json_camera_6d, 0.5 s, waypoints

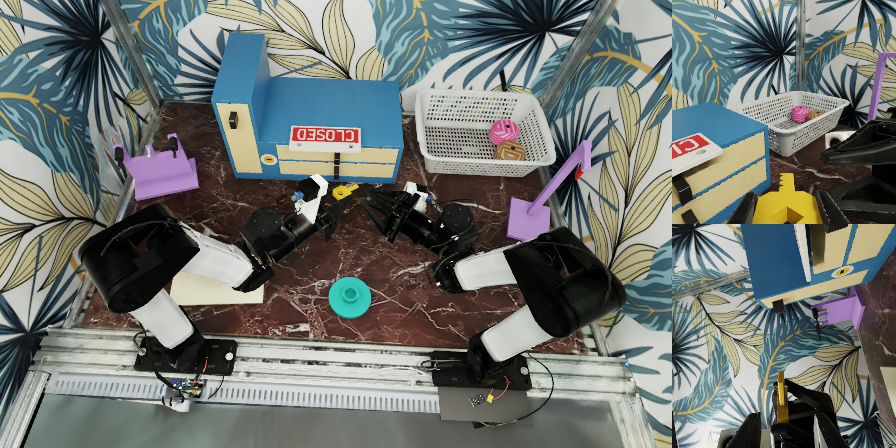R 70 -53 807, -82 -52 23, -21 65 73, 29. L 11 -61 795, 74 -61 28, 67 64 -38, 31. Camera 848, 2 -52 -86
{"right": {"position": [0.070, -0.053, 0.807], "rotation": [0.528, -0.551, 0.647, -0.209, 0.654, 0.727], "gripper": 0.029}, "left": {"position": [0.011, -0.061, 0.795], "rotation": [-0.053, -0.466, -0.883, 0.666, 0.642, -0.379], "gripper": 0.031}}

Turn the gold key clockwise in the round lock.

{"right": {"position": [0.058, -0.062, 0.808], "rotation": [0.526, -0.555, 0.644, -0.208, 0.651, 0.730], "gripper": 0.029}, "left": {"position": [0.011, -0.060, 0.796], "rotation": [-0.051, -0.471, -0.881, 0.664, 0.643, -0.382], "gripper": 0.000}}
